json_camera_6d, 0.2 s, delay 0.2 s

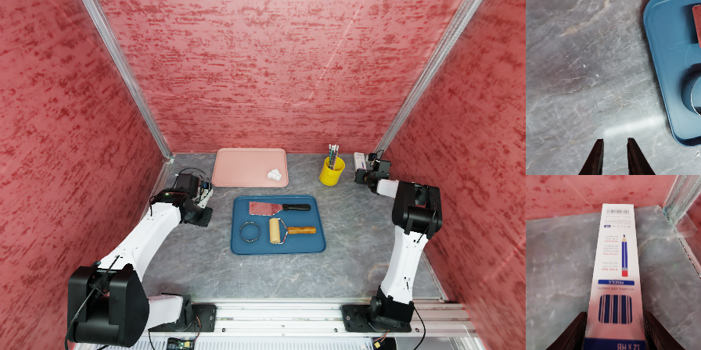R 498 -2 1005, 14 -19 97, 98 12 -12, 47. L -217 160 745, 8 36 93, 96 21 -16, 20. Camera 797, 1 -63 -77
{"right": {"position": [0.498, -0.002, 1.005], "rotation": [0.099, -0.974, -0.203, 0.985, 0.125, -0.121], "gripper": 0.047}, "left": {"position": [-0.217, 0.160, 0.745], "rotation": [0.255, -0.910, 0.327, 0.964, 0.211, -0.163], "gripper": 0.020}}

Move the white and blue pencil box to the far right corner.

{"right": {"position": [0.498, -0.005, 1.022], "rotation": [0.096, -0.970, -0.222, 0.989, 0.118, -0.089], "gripper": 0.037}, "left": {"position": [-0.217, 0.160, 0.745], "rotation": [0.255, -0.909, 0.329, 0.964, 0.211, -0.164], "gripper": 0.019}}
